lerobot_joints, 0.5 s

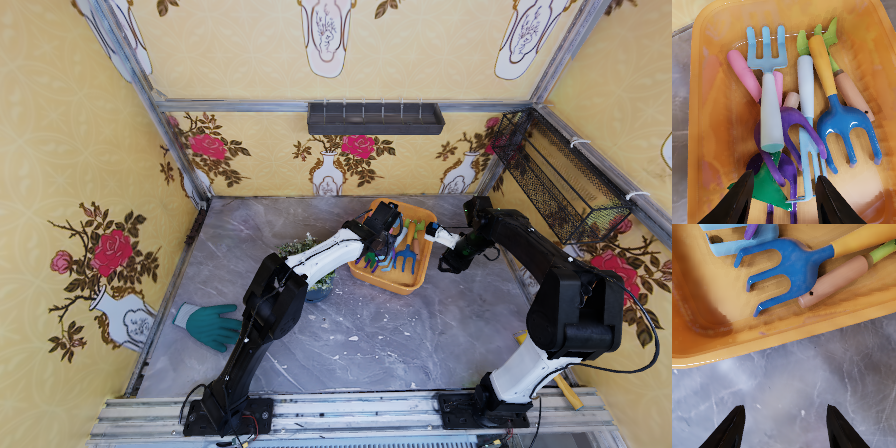R joints -3 102 79 -58 -11 -53, 360 -289 110, 16 19 -97, 77 -64 1, 56. L joints -45 131 112 -31 -9 -10, 438 -102 117, 54 -34 -77, -53 -85 0, 42. Camera -60 56 796, 64 -2 -77, -2 -100 0
{"right_j1.pos": -2.5, "right_j2.pos": 101.9, "right_j3.pos": 79.1, "right_j4.pos": -58.5, "right_j5.pos": -11.4, "right_j6.pos": -52.5, "right_grip.pos": 64, "left_j1.pos": -44.7, "left_j2.pos": 131.0, "left_j3.pos": 112.4, "left_j4.pos": -31.5, "left_j5.pos": -8.5, "left_j6.pos": -9.7, "left_grip.pos": 47}

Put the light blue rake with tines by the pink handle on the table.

{"right_j1.pos": -2.5, "right_j2.pos": 101.9, "right_j3.pos": 79.1, "right_j4.pos": -58.5, "right_j5.pos": -11.4, "right_j6.pos": -52.5, "right_grip.pos": 63, "left_j1.pos": -44.4, "left_j2.pos": 131.8, "left_j3.pos": 113.4, "left_j4.pos": -32.1, "left_j5.pos": -8.4, "left_j6.pos": -9.3, "left_grip.pos": 46}
